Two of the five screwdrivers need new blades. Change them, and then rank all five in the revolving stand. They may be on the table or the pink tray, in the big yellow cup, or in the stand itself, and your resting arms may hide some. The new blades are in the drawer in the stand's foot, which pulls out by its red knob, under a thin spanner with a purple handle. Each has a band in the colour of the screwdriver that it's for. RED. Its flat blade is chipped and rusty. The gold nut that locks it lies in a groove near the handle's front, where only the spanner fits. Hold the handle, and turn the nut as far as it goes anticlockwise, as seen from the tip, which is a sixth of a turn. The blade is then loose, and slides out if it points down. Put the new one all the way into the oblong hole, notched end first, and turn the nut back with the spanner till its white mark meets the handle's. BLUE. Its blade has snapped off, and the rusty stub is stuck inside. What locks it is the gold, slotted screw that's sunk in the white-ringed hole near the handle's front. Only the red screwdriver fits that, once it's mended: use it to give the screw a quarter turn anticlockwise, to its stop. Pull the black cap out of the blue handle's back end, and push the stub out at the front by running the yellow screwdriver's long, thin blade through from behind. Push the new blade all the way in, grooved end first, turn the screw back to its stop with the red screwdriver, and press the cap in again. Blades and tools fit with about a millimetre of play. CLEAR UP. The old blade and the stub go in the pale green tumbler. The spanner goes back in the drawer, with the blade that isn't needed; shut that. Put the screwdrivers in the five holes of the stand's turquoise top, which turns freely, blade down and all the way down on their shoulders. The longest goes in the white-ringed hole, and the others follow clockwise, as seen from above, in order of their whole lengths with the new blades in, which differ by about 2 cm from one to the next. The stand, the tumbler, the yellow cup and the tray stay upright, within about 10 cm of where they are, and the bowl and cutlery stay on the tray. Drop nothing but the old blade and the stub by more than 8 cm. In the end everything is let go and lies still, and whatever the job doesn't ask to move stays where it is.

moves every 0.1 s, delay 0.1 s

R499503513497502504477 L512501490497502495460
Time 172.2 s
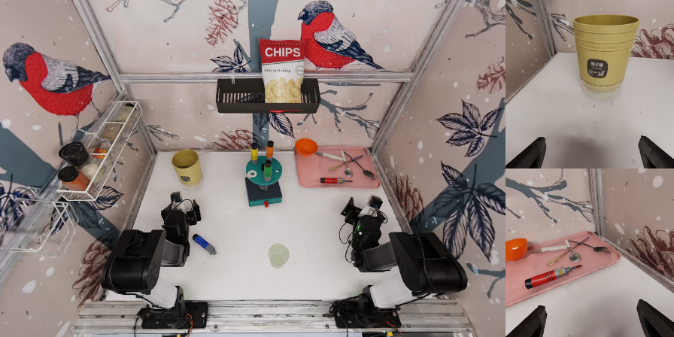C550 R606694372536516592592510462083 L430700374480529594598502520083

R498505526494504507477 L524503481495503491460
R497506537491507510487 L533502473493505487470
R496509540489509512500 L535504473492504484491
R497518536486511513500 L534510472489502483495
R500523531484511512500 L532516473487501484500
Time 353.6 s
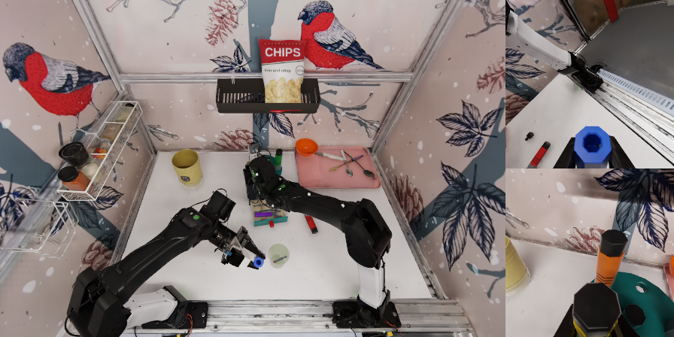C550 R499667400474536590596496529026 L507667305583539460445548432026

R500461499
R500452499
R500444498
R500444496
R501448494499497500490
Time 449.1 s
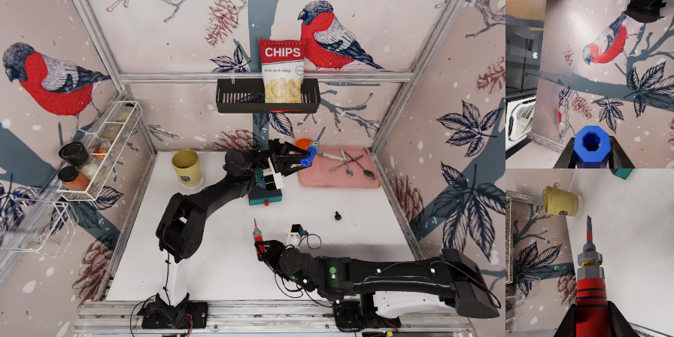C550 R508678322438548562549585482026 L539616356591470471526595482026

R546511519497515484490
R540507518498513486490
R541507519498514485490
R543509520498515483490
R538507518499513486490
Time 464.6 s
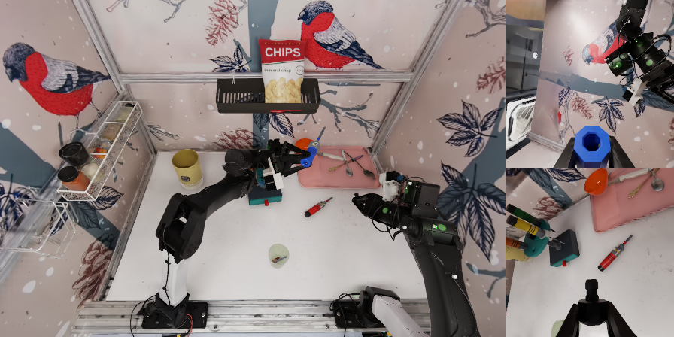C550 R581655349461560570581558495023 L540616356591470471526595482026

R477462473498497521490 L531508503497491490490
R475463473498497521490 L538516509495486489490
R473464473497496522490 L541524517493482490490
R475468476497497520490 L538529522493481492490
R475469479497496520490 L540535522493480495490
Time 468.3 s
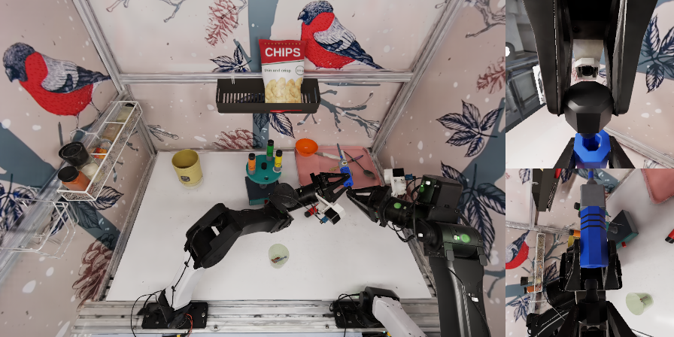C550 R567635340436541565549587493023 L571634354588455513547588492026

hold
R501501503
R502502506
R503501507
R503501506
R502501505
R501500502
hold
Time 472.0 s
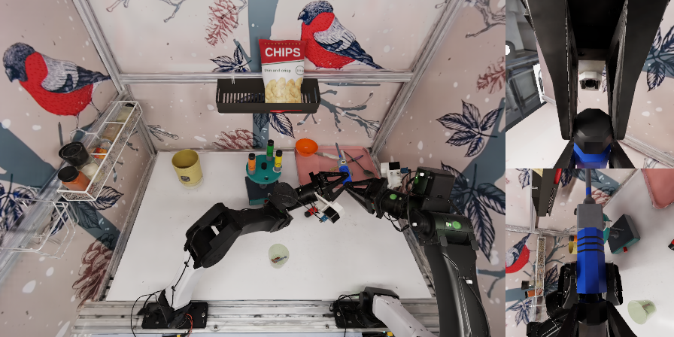C550 R567636348435539566546589493023 L571634355588455513546588492026

R504500507502502503490 L503492481504506498490
R503499505501501498490 L502492481504505498490
R503499505501501493490 L502492481504505498490
R503498504502501490490 L502492481504505498490
R503498503502501491490 L502493485503504498490
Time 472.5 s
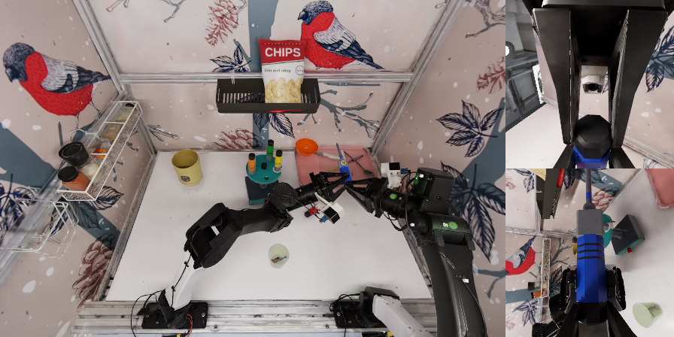C550 R567635348435538566545589493023 L571634355588454514547588492026

R503499502502501494490 L501495488503504499490
R503500501502501496490 L501497491502503500490
R502500500501500497490 L501498494501502500490
R502500500 L501498494
R502500500 L501499496
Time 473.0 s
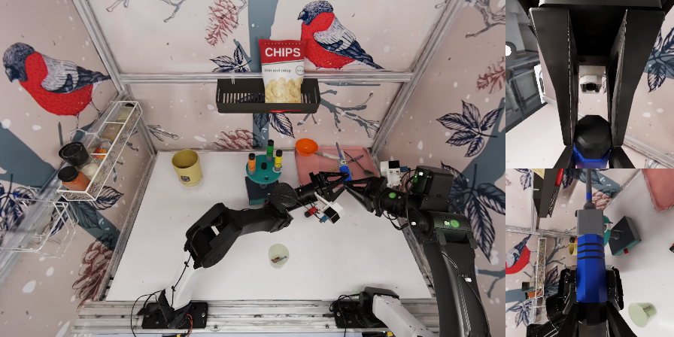C550 R567635348436539566548588494023 L570634355588454513547588492026

R501500498500500499490 L500500499500500500490
hold
hold
hold
hold
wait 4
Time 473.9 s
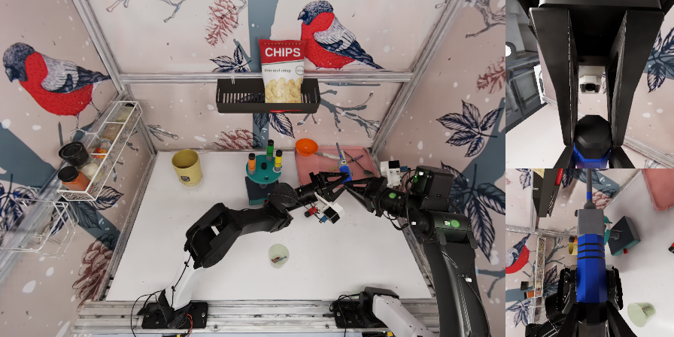C550 R567635348436540566548587494023 L570634355588454513547588492026

hold
hold
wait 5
L495506512496500500490
L489512525492499501490
L484519537488498501490
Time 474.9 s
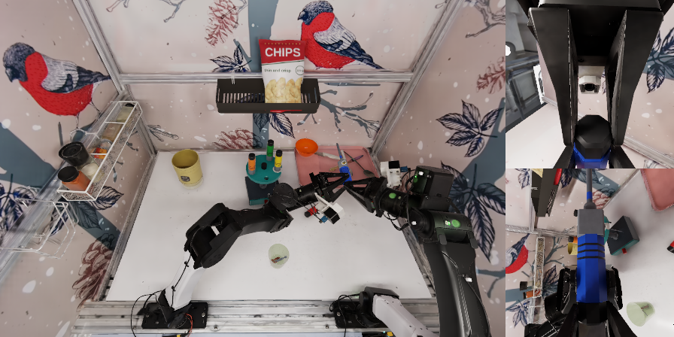C550 R567636348436541565549587493023 L571634354588454513547588491026

L485518534489498501490
L482523545487497501490
R501497499 L477528556483496501490
R501496499503500499490 L472534567480495501490
R502495499504500498490 L473531566481493501490
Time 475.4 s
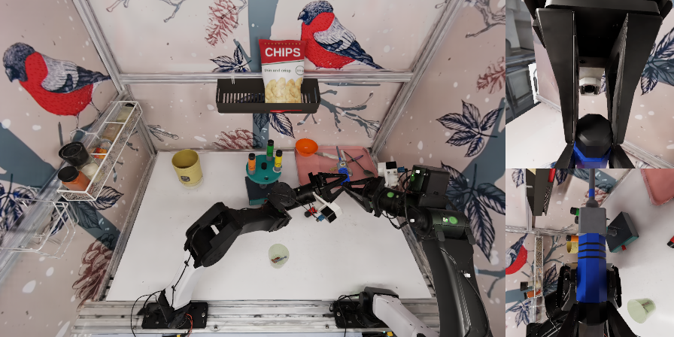C550 R566637348435543563547588489023 L570637355589456511545588485026

R503492499506500497490 L473528564483491501490
R503490498508500497490 L474525564483489501490
R503489498509500497490 L474524564484488501490
R503489498509500497490 L475524565484487501490
R503489498509500497490 L475524565484487501490
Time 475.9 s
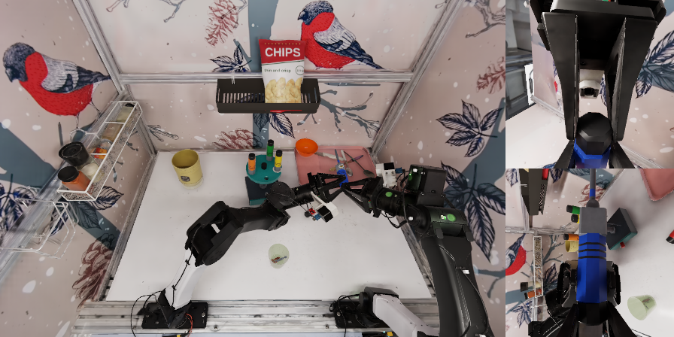C550 R566639349435544562546588487023 L570638355590457508544588481026

R503489498509500497490 L475524565484487501490
R503489498509500497490 L475524565484487501490
R504489499509500497490 L475524565484487501490
R504489498509500496490 L475524565484487501490
R504489499509500496490 L475524565484487501490
R504489499509501496490 L475524565484487501490
R504489498509500497490 L475524565484487501490
R500500500500500500490 L500500500500500500490
hold
L498501504
L497501508
L497501508
L497501508
L496501508
L497501506
L498501505
R501500500500500500524 L498501505
R500500500500500500524 L498501504
R500499500500500500521 L498501504
L499501503
hold
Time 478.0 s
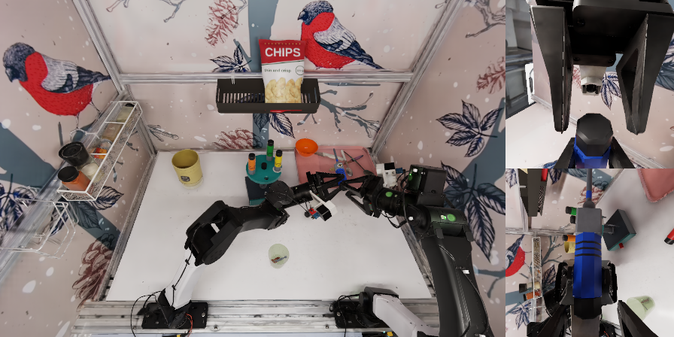C550 R567639349435544562547587486046 L569638356590457508544588481026

L502501499
hold
L501501499
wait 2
R503498492
R507495484
R510492477
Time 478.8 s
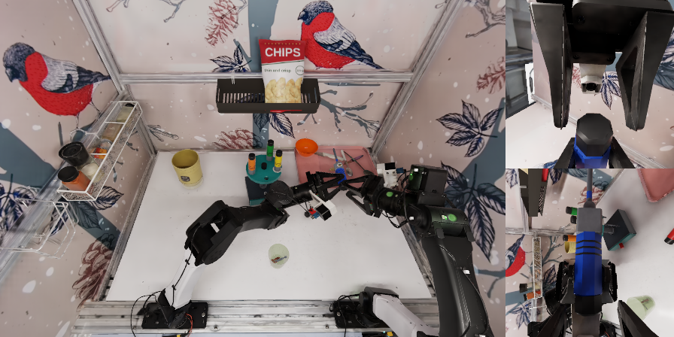C550 R568638348436545563546587485046 L569638356590457508544588481026

R508491472
R504492470501497500500 L496488507493498501490
R502494470500496501500 L491475513487497501490
R500497475499496501500 L489469515485496501490
R498499482499496501500 L484457516483496499490
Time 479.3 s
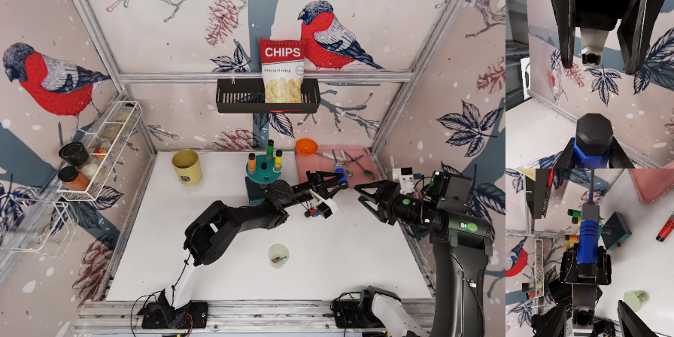C550 R573634340438544565547587486046 L568636358591460513542587474026

R495501488499495501500 L481453520480495499490
R495502492499496502500 L484461519482495500490
R496501495499497502500 L482460521479494499490
R496500496 L479459521477494499490
R497500496 L475460522474493498490
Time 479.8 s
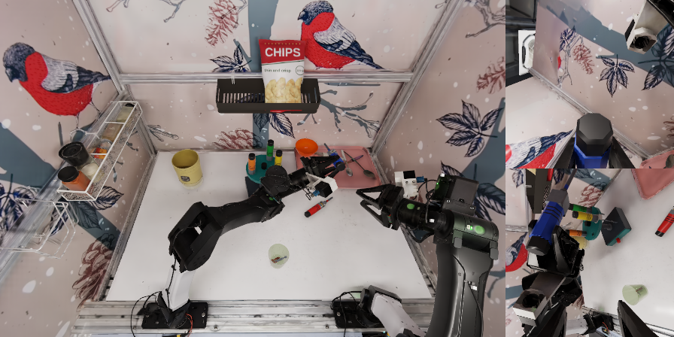C550 R572634337436544563547587487046 L563624365589465528544579458026

R498500497 L470458522474492498490
R499500498 L467463521473491497490
R499500500 L467469519473490496490
L465477517473490496490
L465483516473490495490
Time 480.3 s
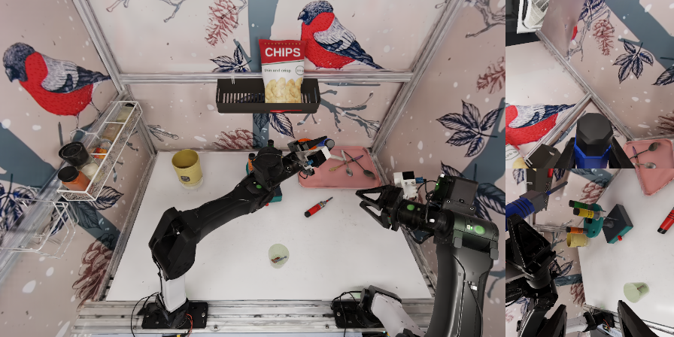C550 R572634337435543562546588487046 L552613372584475548552562441026

L462487515473489494490
L459488513474488493490
L457491509475487492490
L455495506477487491490
L453504504477486491490
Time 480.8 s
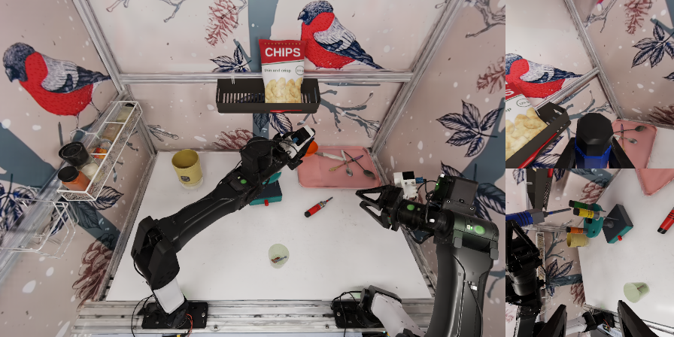C550 R572634337435543562546588487046 L537611377574489567565538434026

L453515504477486492490
L467515503482490494490
L469518502484490494490
L468520500485490493490
L469518499487490494490
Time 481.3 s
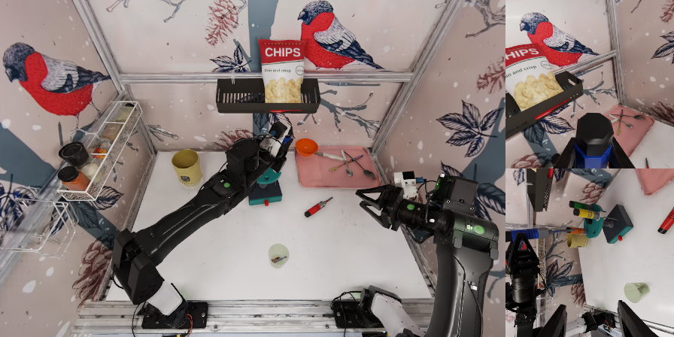C550 R572634337435543562546588487046 L525618378563500578576520438026

L467516501488489492490
L467516504489489491490
L469519504489489492490
L480516517492492493490
L491511525495494495490
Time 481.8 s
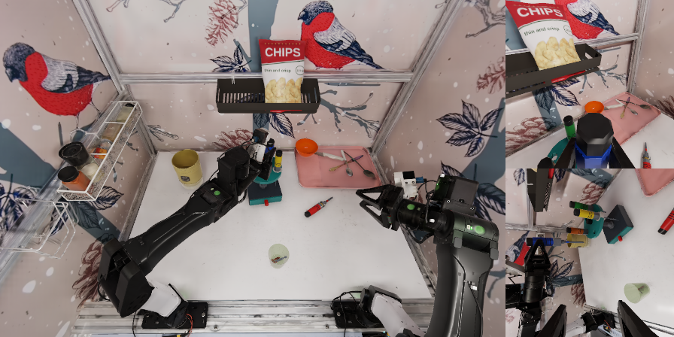C550 R572634337435543562546588487046 L512629380551511586586505449026

L498505523497497496490
L506505525499499497490
L510496523501501496490
L510489523503502496490
L509486521505502495490
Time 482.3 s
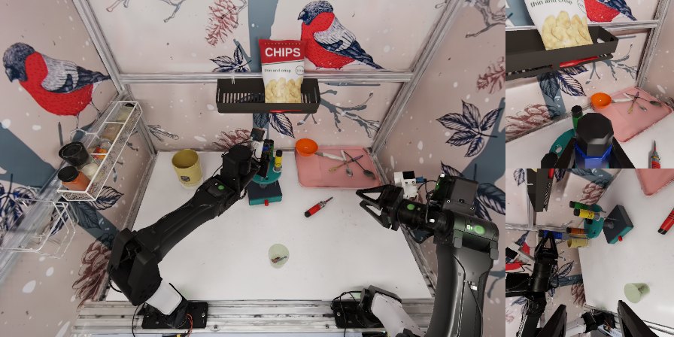C550 R572634337435543562546588487046 L512636389546517587588502453026

L508485513505502495490
L508488508505503496490
L507489505504503496490
L506491505504503496490
L506495505504503497490
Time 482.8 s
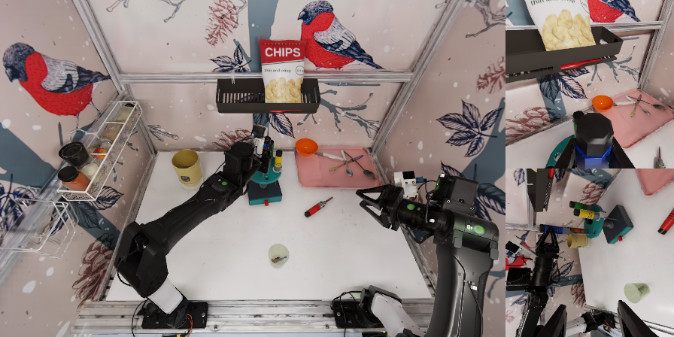C550 R572634337435543562546588487046 L512637392546515587588501453026

L506500505503503497490
L506504505503503498490
L506506505502502498490
L506504504502502498490
L505500504502502498490
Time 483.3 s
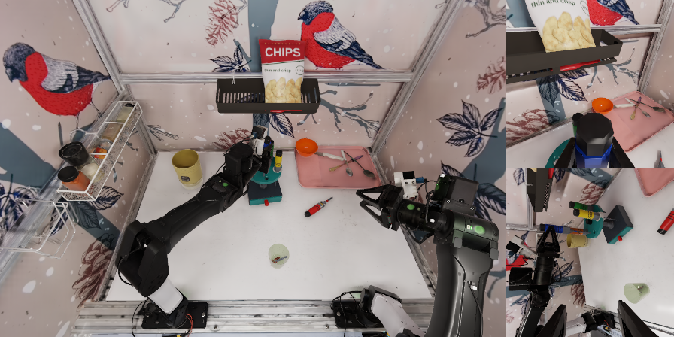C550 R572634337435543562546588487046 L513638393546513588588501453026

L505498503502502498490
L505498503502502498490
L505498503501502499490
L504499502
L503498501
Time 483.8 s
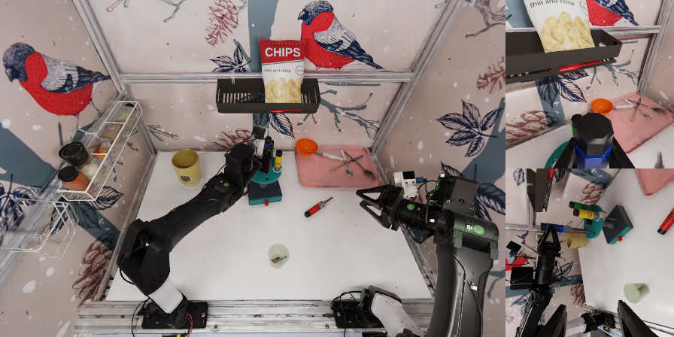C550 R572634337435543562546588487046 L513638393547513587588501453026

L502496500
L500494500
L500495500
L500496501
L500496500
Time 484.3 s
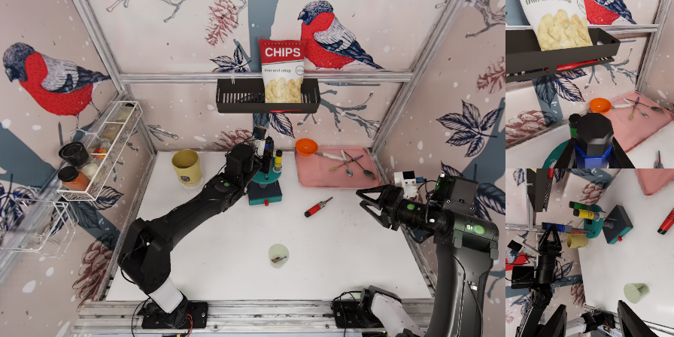C550 R572634337435543562546588487046 L514638393548513587587500452026

L500495500
L500496500
L500498500
hold
hold
hold
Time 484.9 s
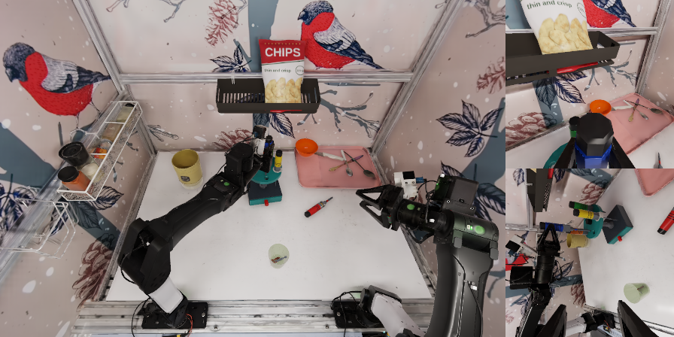C550 R572634337435543562546588487046 L514637393548512587587500452026

L502504497500501500490
L503507493501502499490
L503511493
L503517494
L501520495
L501522496
L501528496
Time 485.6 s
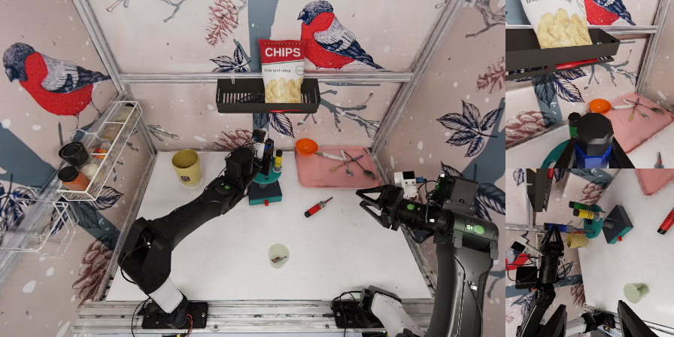C550 R572634337435543562546588487046 L514641393548510587587500451026

L501532497
L502533498
L502530498
L502526498
L502517497
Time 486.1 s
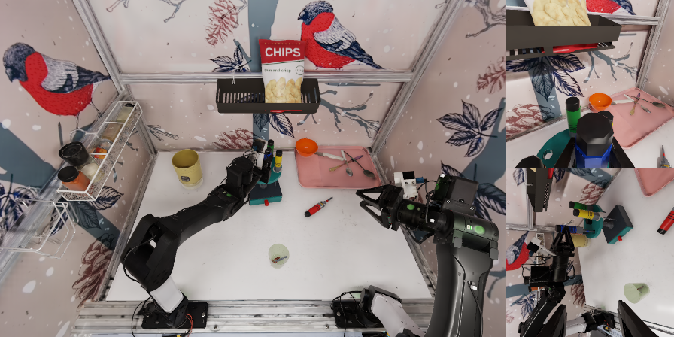C550 R572634337435543562546588487046 L514651393549511587587500451026

L502515497
L501515497
L501519497
L501521497
L501522497
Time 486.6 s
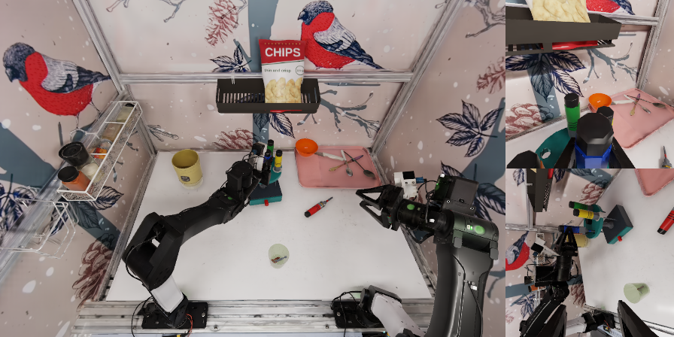C550 R572634337435543562546588487046 L514653393549508587587500451026

L501522497
L501518497
L501515497
L501512496
L501512496
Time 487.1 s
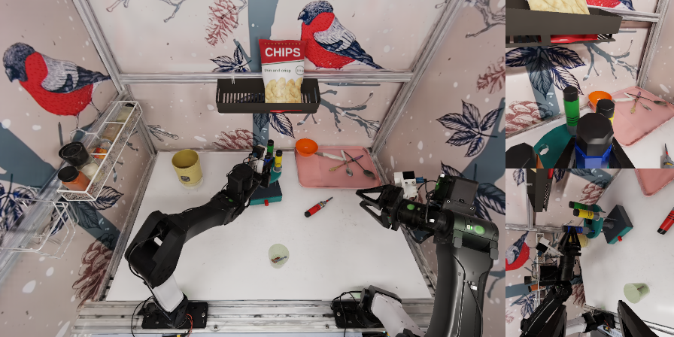C550 R572634337435543562546588487046 L514656393549509587587500451026

L501512496
L501512497
L501510497
L500507498
L501504499
hold
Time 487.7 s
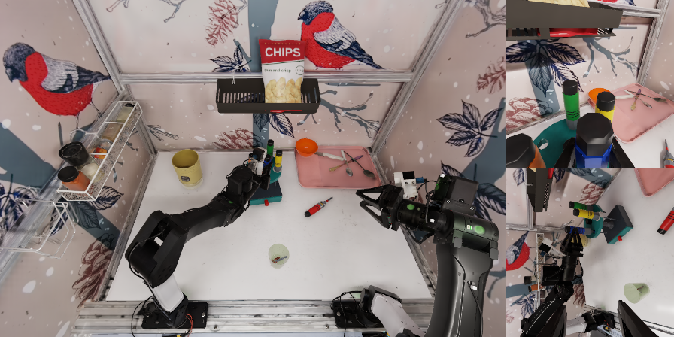C550 R572634337435543562546588487046 L514659392549510587587500451026

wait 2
L502502499
L504505498
L503509498
L502511499
L500509500
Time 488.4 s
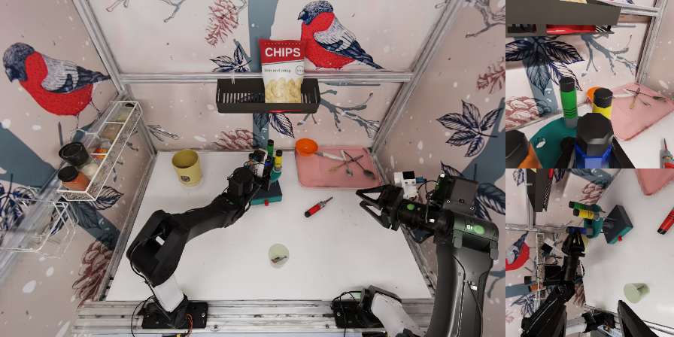C550 R572634337435543562546588487046 L515661392550511586587500450026

L500507500
L500507500
L500507500
L500505500
L500502500
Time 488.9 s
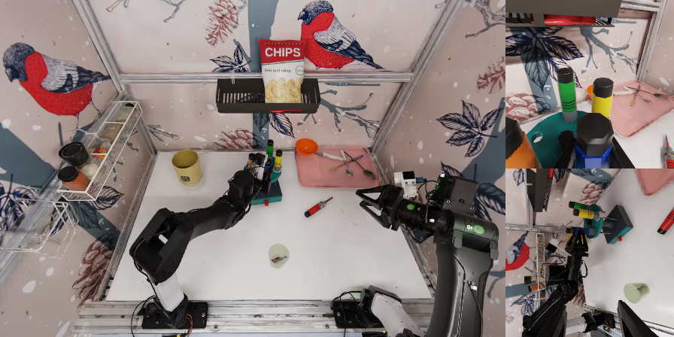C550 R572634337435543562546588487046 L515664392550510586587500450026

hold
hold
L499501500499499501532
L500502500499499501532
L500502500499499501527
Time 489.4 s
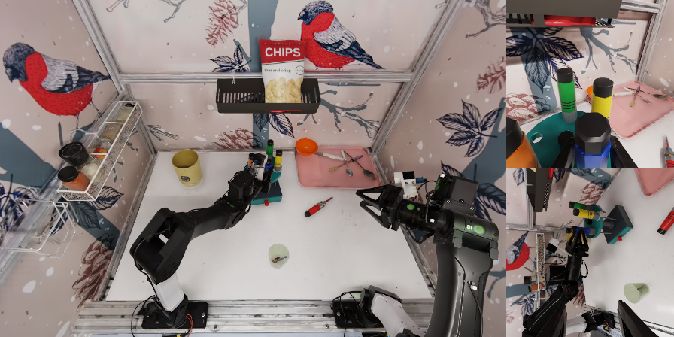C550 R572634337435543562546588487046 L515664392550510586587500450055

hold
L498502501
L498502501
L499502501
hold
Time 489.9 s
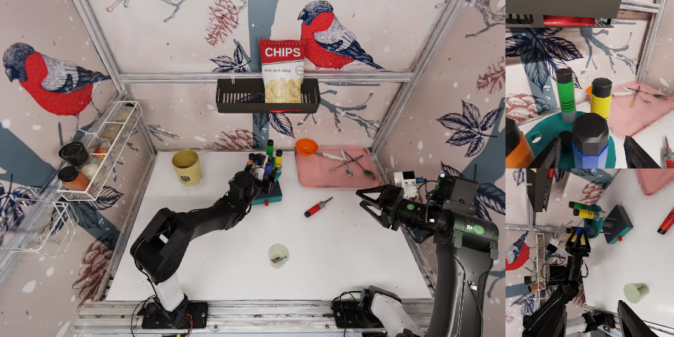C550 R572634337435543562546588487046 L515664392549510586587500450056

hold
L496500493
L492499486
L488497479
L486492475
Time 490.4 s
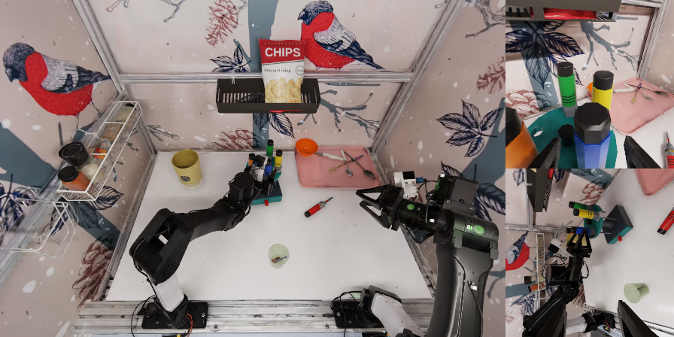C550 R572634337435543562546588487046 L514666390549513586587500451056

L483486470502501498500
L481487465502501498500
L472491468500504500487
L465493475499508502487
L470496483498509502492
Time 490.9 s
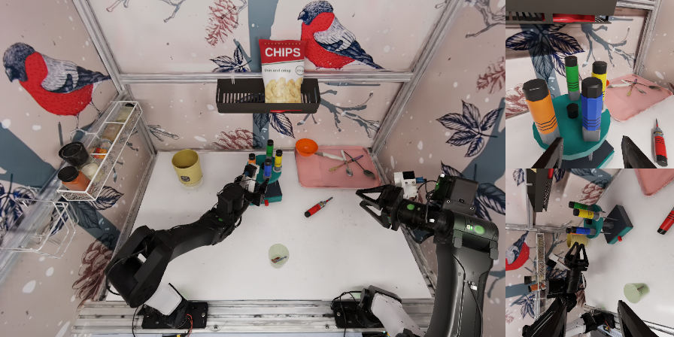C550 R572634337435543562546588487046 L506664379550512586586500450047

L470501496496515504500
L476507503494521507500
L482509515493524508500
L493502519495524506500
L505499518496524505500
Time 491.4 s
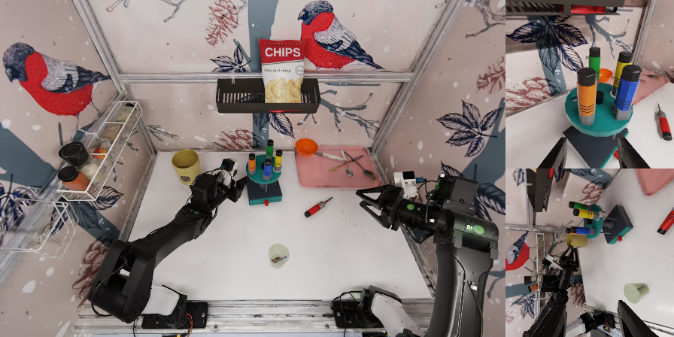C550 R572634337435543562546588487046 L490664384558520579581500441044

L508503510496521504500
L511504505498517503500
L511502504499512502500
L512501505500509501500
L509499506501507501500
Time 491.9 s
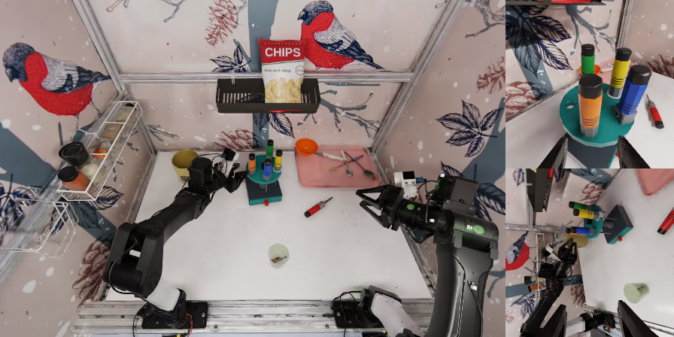C550 R572634337435543562546588487046 L492665390570526566569499427044

L508497506501506501500
L507497506501505501500
L508497506502505500500
L507498506501505500500
L506498504501504500500
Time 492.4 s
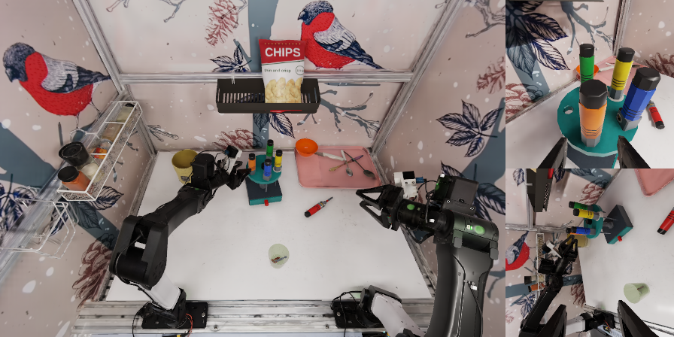C550 R572634337435543562546588487046 L494666393572527564567498426044

L504495503502503500500
L503494500503503500500
L503494500502503500500
L503494500502503500500
L503495500502503500500
L502496499502503500500
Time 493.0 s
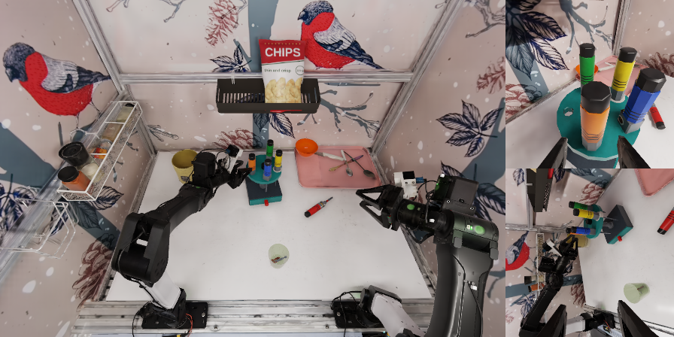C550 R572634337435543562546588487046 L495665394573527563566499425044

hold
hold
hold
hold
hold
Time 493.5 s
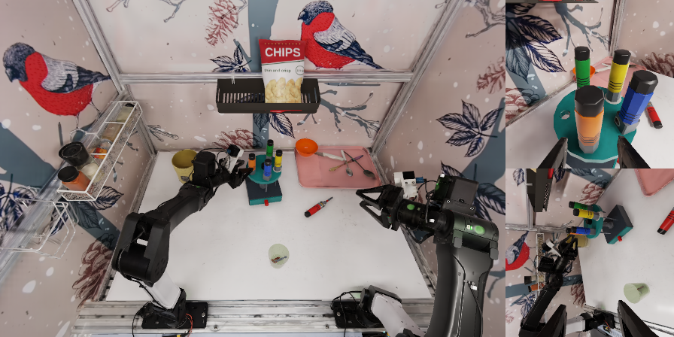C550 R572634337435543562546588487046 L496665393574526561564500423044

hold
L505501506
L509502509
L508502509
L508502508
L507499507
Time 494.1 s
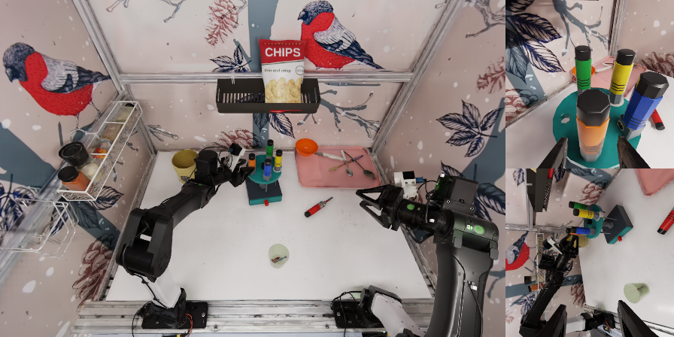C550 R572634337435543562546588487046 L497667396575527561563499422043

L507499508
L505499506
L505500506
L505499507
L506499508
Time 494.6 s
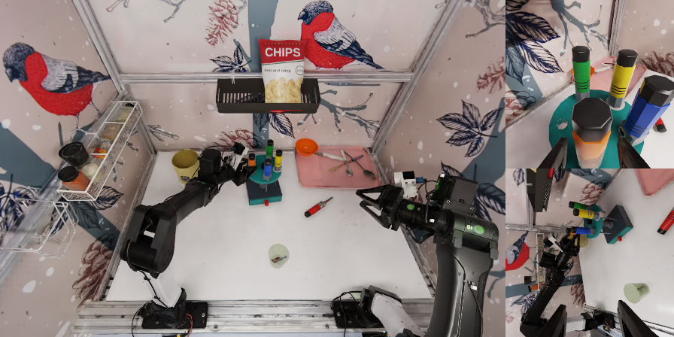C550 R572634337435543562546588487046 L500667397575527560563499422043

L505499507
L503499505
L501498504
L501497503
L501497503
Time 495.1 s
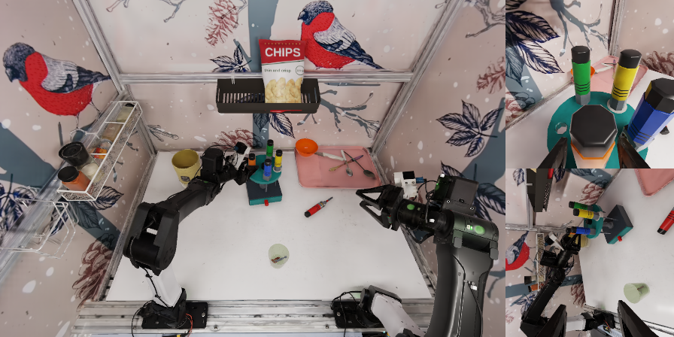C550 R572634337435543562546588487046 L501668399575527560563500422043

L501497503
L500497502
L500498502501499500460
L499499501500499500460
L500499500500500500475
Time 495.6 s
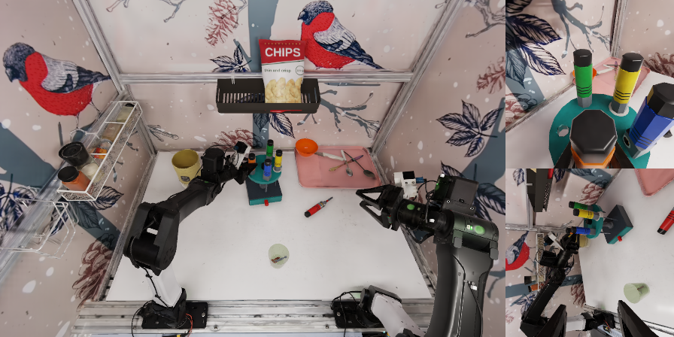C550 R572634337435543562546588487046 L501667399574526562564501423025

L500499500500500500475
L500499500500500500475
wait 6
L503501493
L506501487500498500490
L511501483500497500490
L514501479500497499490
L519500478500497499490
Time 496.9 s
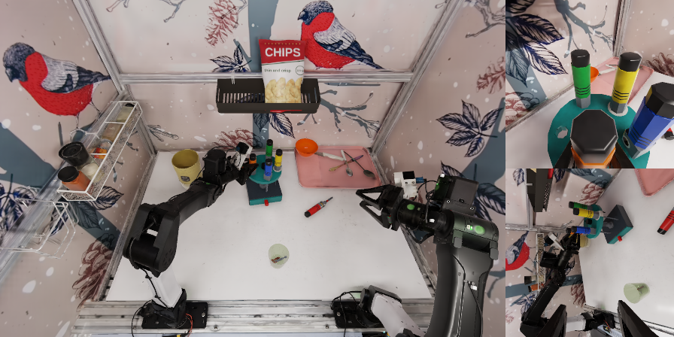C550 R572634337435543562546588487046 L502667398572527564567501425025

L521500480
L522500485500497499490
L519500490501496499490
L515499496501494499490
L515500499500494499490
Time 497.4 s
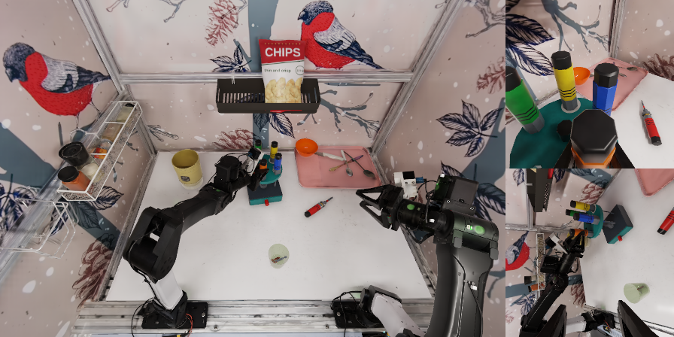C550 R572634337435543562546588487046 L513667392570527566569501427025

L517500501500495499490
L520500504500496498490
L520500507500496498490
L519500509500496498490
L512499507500497499490
